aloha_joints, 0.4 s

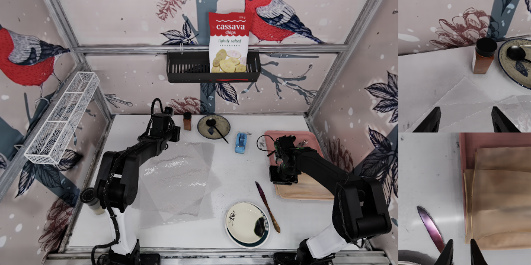R joints 9 92 59 -50 2 14, 292 -267 66, 12 -1 -99, -10 -100 0, 22. L joints -12 113 75 3 0 0, 537 189 127, 80 -16 -58, -20 -98 0, 62. Camera -120 63 887, 64 0 -77, -1 -100 0
[-0.212, 1.976, 1.316, 0.044, -0.003, 0.006, 0.68, 0.151, 1.604, 1.029, -0.875, 0.039, 0.241, 0.24]

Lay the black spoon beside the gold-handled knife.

[-0.212, 1.976, 1.316, 0.044, -0.003, 0.006, 0.68, 0.057, 1.835, 1.312, -0.896, 0.094, 0.414, 0.24]
